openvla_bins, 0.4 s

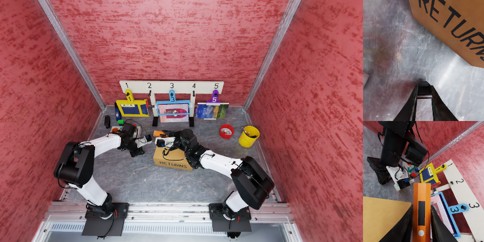R -94 71 795, -77 -33 54, 23 -94 -24, 28. L -248 189 937, 32 45 83, 47 69 -55, 25. Camera 881, 0 -63 -77

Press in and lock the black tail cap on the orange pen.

128 128 128 128 128 128 0 129 114 111 129 127 129 0
